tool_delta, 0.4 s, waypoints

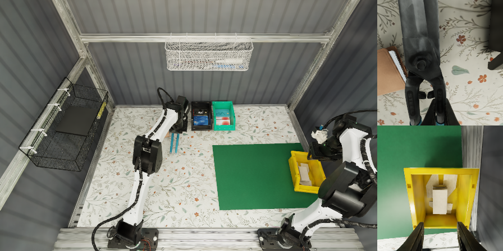R 540 756 397, 1 99 11, 99 0 -13, 40. L -74 840 610, -1 98 21, 100 3 -8, 13. Camera 900, -2 79 61, 100 2 0

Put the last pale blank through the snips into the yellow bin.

R500500500500500500499 L497501521500501500487
